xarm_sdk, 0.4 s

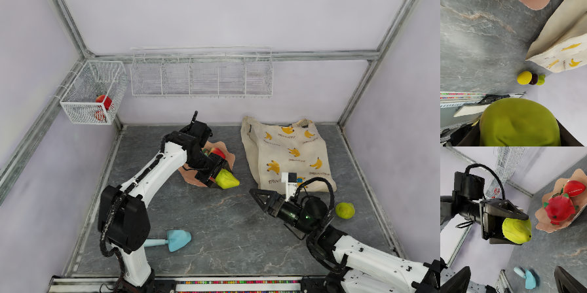R 239 -57 217, 59 80 -4, 36 -30 -88, 91. L 308 42 194, -7 -64 -77, 73 -55 39, 58. Camera -112 57 891, 63 0 -78, -1 -100 -1
right.set_servo_cartesian([239.4, -57.4, 216.9, -92.3, -28.0, -35.4])
right.set_gripper_position(803)
left.set_servo_cartesian([307.5, 41.7, 193.7, 153.0, 30.6, 38.4])
left.set_gripper_position(506)

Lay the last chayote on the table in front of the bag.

right.set_servo_cartesian([239.4, -57.4, 216.9, -92.3, -28.2, -35.4])
right.set_gripper_position(809)
left.set_servo_cartesian([301.4, 24.0, 209.1, 146.7, 34.1, 34.0])
left.set_gripper_position(148)
